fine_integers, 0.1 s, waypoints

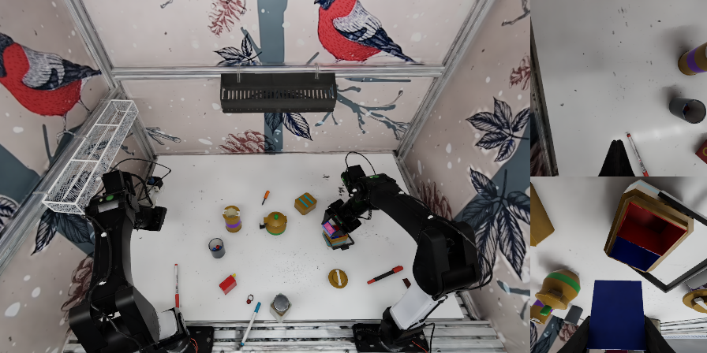R 298 -162 112, -3 42 -91, -80 -55 -23, 41. L 289 373 192, 41 -8 -91, -18 -98 0, 0. Camera -119 49 883, 64 0 -77, -1 -100 -1
29775,-16177,11153,-24621,12253,3158,4131,28928,37271,19215,30175,-2724,6642,0

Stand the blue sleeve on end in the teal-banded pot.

30028,-16618,12181,-22451,14195,6226,3066,28915,37281,19189,30149,-2779,6550,0
